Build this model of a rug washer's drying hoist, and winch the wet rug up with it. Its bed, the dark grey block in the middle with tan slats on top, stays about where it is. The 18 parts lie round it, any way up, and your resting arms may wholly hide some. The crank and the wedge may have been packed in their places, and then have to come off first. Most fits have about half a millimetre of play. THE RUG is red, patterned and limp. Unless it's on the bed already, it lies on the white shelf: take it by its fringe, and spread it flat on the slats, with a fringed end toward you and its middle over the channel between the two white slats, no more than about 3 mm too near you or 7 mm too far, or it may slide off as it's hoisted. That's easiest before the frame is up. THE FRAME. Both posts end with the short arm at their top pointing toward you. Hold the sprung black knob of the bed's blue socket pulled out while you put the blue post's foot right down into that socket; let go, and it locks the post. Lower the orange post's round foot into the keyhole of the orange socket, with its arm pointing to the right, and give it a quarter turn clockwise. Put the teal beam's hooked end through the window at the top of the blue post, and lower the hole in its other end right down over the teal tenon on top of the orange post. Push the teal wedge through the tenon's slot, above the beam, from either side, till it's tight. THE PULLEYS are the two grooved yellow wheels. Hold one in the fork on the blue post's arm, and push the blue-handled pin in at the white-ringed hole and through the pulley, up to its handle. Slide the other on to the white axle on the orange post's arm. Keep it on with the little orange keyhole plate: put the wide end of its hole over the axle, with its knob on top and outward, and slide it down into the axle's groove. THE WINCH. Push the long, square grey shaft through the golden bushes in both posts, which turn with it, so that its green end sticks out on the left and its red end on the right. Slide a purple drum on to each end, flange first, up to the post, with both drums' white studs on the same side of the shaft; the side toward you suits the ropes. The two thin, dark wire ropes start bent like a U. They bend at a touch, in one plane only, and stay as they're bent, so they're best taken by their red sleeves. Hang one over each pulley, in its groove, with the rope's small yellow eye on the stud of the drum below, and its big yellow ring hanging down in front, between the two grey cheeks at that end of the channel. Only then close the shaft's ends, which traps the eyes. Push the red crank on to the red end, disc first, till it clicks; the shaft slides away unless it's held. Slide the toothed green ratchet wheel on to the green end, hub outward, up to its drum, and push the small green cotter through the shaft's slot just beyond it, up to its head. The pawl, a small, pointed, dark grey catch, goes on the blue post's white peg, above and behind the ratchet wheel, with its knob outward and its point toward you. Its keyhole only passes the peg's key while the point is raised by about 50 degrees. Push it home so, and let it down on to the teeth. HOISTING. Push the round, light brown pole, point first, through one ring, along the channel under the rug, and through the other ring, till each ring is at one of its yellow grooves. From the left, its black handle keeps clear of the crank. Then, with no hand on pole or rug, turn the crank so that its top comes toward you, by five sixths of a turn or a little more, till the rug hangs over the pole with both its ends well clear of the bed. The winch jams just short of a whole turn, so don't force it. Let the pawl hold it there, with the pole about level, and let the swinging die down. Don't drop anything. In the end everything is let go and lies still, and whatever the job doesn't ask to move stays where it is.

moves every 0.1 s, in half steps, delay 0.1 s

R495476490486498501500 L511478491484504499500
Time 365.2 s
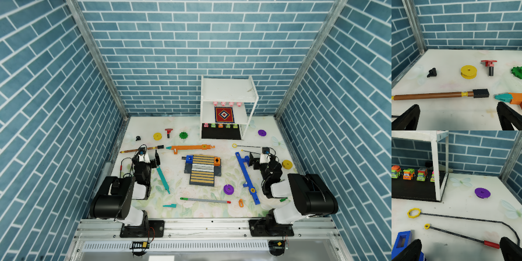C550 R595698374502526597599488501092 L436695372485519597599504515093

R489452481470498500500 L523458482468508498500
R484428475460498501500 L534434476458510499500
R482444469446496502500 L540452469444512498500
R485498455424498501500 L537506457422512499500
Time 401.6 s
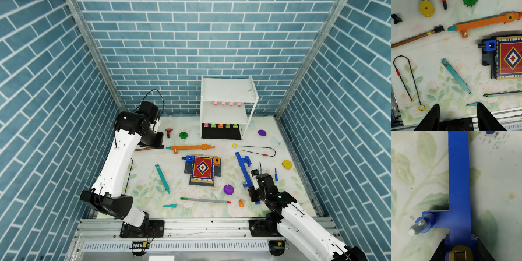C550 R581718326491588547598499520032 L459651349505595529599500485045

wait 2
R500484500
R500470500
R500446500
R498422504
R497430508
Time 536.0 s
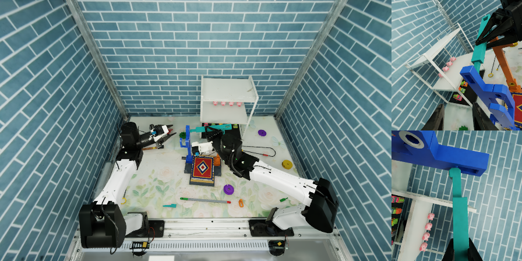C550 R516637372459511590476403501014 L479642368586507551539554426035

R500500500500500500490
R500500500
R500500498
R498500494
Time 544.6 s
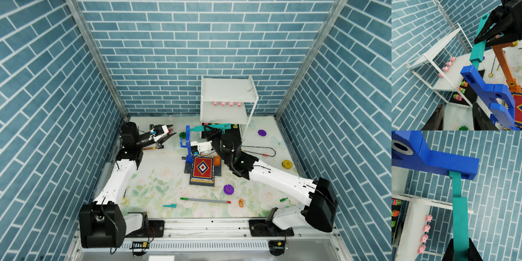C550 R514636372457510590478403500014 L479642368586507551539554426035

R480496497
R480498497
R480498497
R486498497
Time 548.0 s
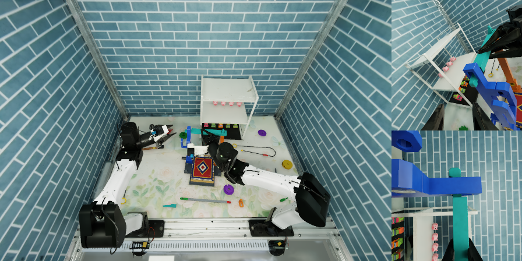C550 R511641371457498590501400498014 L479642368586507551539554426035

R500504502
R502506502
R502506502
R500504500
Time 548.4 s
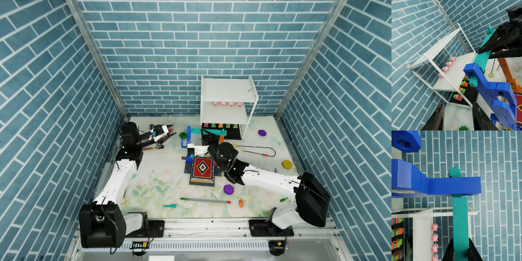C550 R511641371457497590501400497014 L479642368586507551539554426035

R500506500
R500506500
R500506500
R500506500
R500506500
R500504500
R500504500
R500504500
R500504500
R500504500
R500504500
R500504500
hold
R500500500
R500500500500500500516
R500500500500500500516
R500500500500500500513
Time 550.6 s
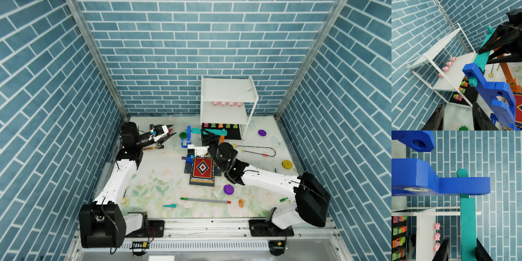C550 R511643371457500590499400499028 L479642368586507551539554426035

R522502436494500504500
R513514429484498505500
R498536436470498506500
R488556441460498507500
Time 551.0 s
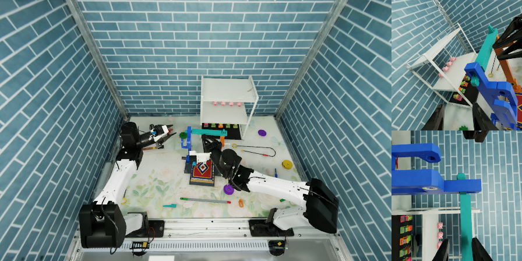C550 R512644362454502589501400503028 L479642368586507551539554426035

R493548460466502504500
R491552458464502506500
R491548457460502509500
R491530462469500510500
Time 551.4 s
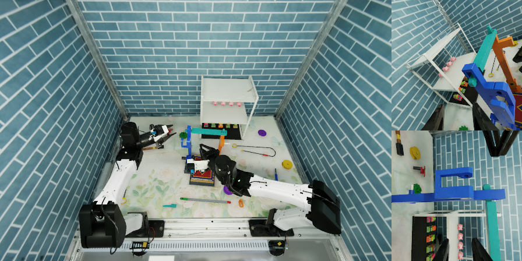C550 R509654355452518586501402521028 L479642368586507551539554426035

R487530459467500510500
R481530455463500513500
R479516461471498514500
R477524457467498512500
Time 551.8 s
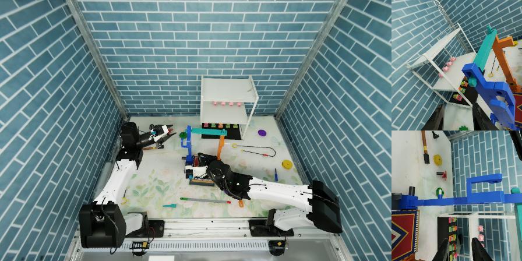C550 R507663348450532581503408539028 L479642368586507551539554426035

R473538454461496513500
R473528460467496510500
R471536454463494511500
R469540450459494511500
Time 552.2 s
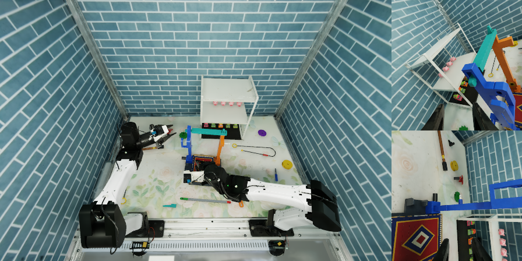C550 R504670342448544573505416554028 L479642368586507551539554426035

R471528458467494510500
R467532452465494510500
R464536446461494513500
R467526456469494512500
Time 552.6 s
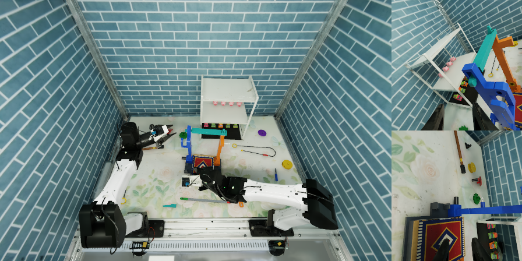C550 R501678336446555563506427568028 L479642368586507551539554426035

R467532452465494512500
R464536446459494513500
R469528454467494510500
R466536448463492511500
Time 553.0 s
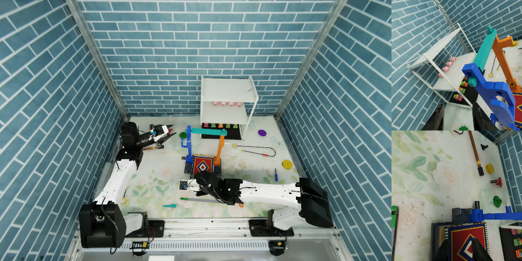C550 R498686330442563552508441580028 L479642368586507551539554426035

R464538444459492511500
R469530452467492510500
R464536446465492510500
R462538440461492513500
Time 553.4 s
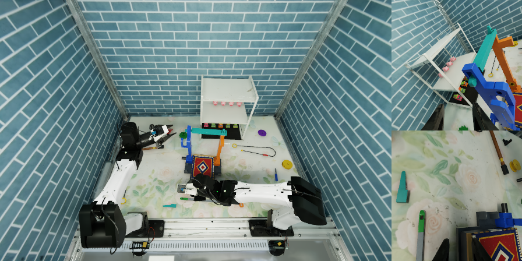C550 R494693323440570539507457590028 L479642368586507551539554426035

R467530450467492512500
R467534450467492512500
R469532452467492512500
R469534450467492512500
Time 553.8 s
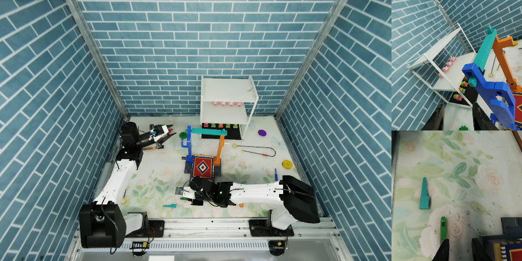C550 R491700317436573525507473596028 L479642368586507551539554426035

R475524460475492510500
R478516463479492509500
R478510467483494509500
R480514469483494509500
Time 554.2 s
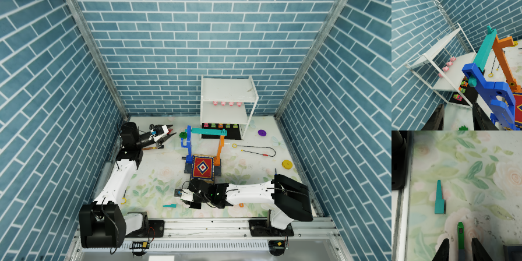C550 R488705312434574515506485599028 L479642368586507551539554426035

R482516469484494507500
R484514473486494507500
R484510473488494507500
R484510475488494507500
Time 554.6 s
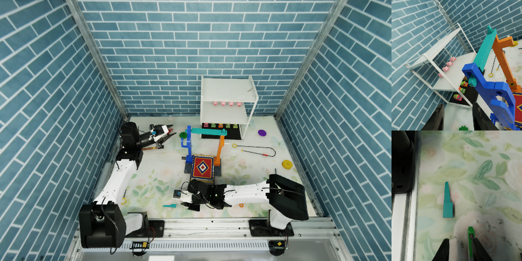C550 R486708309433573509505493600028 L479642368586507551539554426035

R486510475488494505500
R489508479492494505500
R491504483494494504500
R491500485496494504500
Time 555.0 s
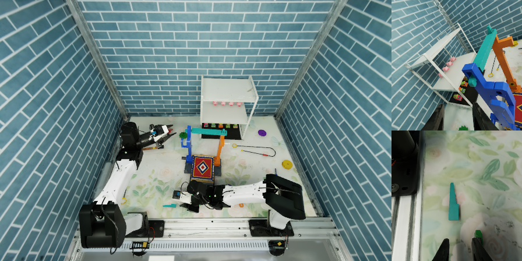C550 R485709308432573505505498600028 L479642368586507551539554426035

R493500486498496502500
R495502488
R495502488
R495502492
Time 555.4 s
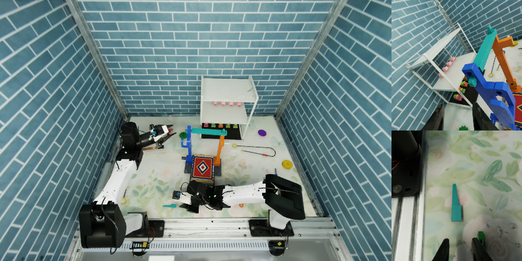C550 R485709307431572504504499600028 L479642368586507551539554426035

R498502496
hold
hold
hold
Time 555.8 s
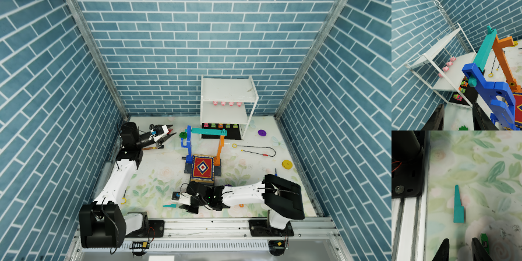C550 R484709306431572503503499600028 L479642368586507551539554426035

hold
R496498498499500486500
R490498499500500470500
R484494501499500458500
R488490505501502450500
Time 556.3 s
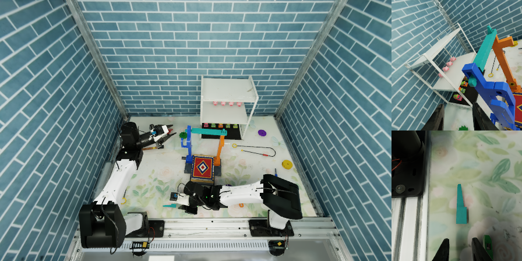C550 R482709305435576501502500600028 L479642368586507551539554426035

R506502506500504442500
R520512505500506436500
R528518502499506432500
R532514502499506432500
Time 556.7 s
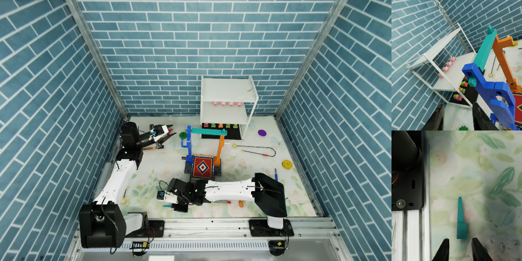C550 R476706305451587501502500600028 L479642368586507551539554426035

R534510502500506434500
R538506503500504434500
R544504503500504446500
R546502503500504446500
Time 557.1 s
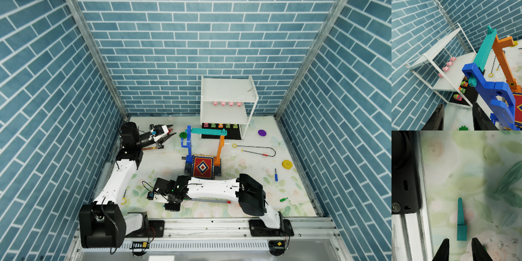C550 R472707305474596500503501600028 L479642368586507551539554426035

R548500501500504442500
R536496502501504452500
R546498499501502462500
R562498498502502468500
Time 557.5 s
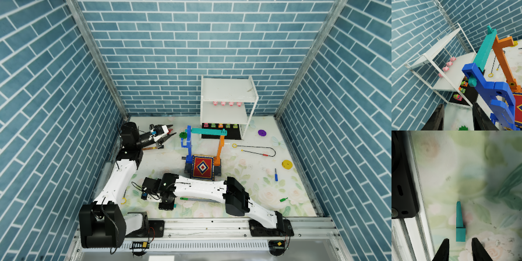C550 R471707306489599499504501600028 L479642368586507551539554426035

R552494501503502478500
R534492504503502486500
R526492504503502488500
R522492505503502490500
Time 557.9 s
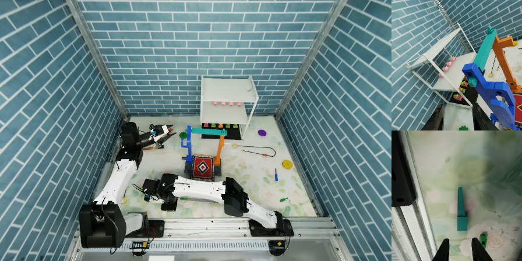C550 R475707305498600499504501600028 L479642368586507551539554426035

R514492503502500494500
R508496501
R504498502
hold
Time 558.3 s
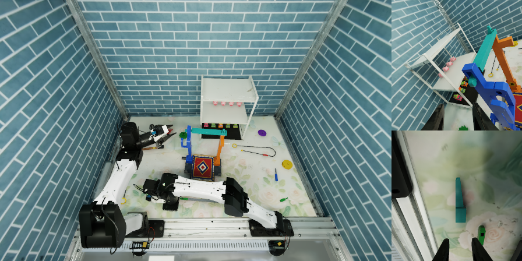C550 R478706305501600500505500600028 L479642368586507551539554426035

hold
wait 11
R498516500
R498530500
R500542502
